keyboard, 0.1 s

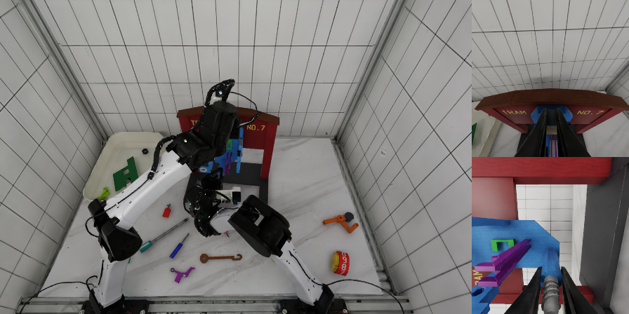R -58 753 556, 38 0 93, 0 100 0, 26. L -31 493 584, 10 28 95, 99 0 -10, 13. Camera 880, 0 76 64, 100 0 0

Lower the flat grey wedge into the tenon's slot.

R> x26 L> f1 w1 x13
